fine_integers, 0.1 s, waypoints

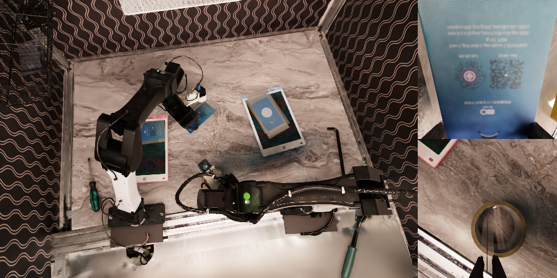R 72 19 123, 36 29 -89, 60 -80 -2, 10. L 318 97 77, -24 -38 -90, -73 -53 42, 75. Camera -25 36 918, 31 -1 -95, -7 -100 -2
7176,1932,12287,-27577,-9115,-6566,962,31762,9666,7683,24111,-11740,-741,7514

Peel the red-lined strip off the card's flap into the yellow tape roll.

8387,2053,9887,-28000,-8917,-6827,412,31778,9612,7718,24026,-11692,-793,6180
